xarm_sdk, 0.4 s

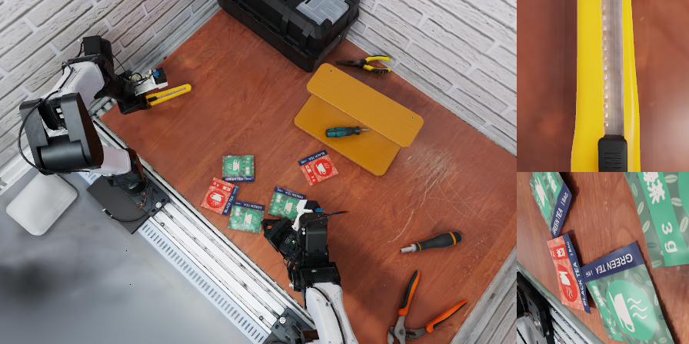R 146 -36 62, 3 78 -63, -4 -63 -78, 0. L 185 454 51, 35 -5 -94, -45 -89 -12, 32. Camera 32 -116 957, 22 20 -96, 66 -75 0
right.set_servo_cartesian([146.4, -36.1, 61.8, -128.9, 0.7, -2.7])
right.set_gripper_position(0)
left.set_servo_cartesian([185.5, 453.5, 51.3, -172.9, -19.4, -29.3])
left.set_gripper_position(307)

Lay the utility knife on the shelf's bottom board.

right.set_servo_cartesian([146.4, -36.1, 61.9, -129.0, 0.7, -2.8])
left.set_servo_cartesian([185.6, 455.8, 59.1, -172.1, -19.1, -29.6])
left.set_gripper_position(266)
